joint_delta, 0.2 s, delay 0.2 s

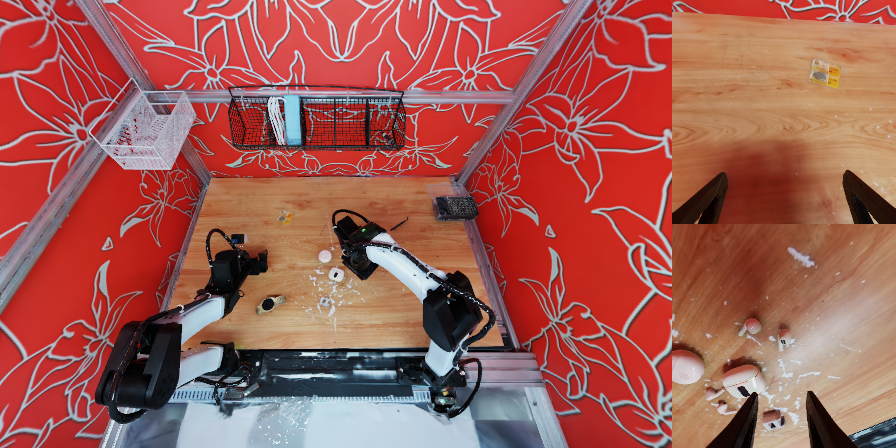R joints 38 110 87 -65 1 80, 282 -80 79, 2 2 -100, -66 -75 -3, 38. L joints -1 78 19 25 -1 -5, 340 291 56, 83 -3 -55, 1 -100 7, 95. Camera -3 -15 850, 51 1 -86, 4 -100 1

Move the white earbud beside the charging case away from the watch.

R503509513474498503500
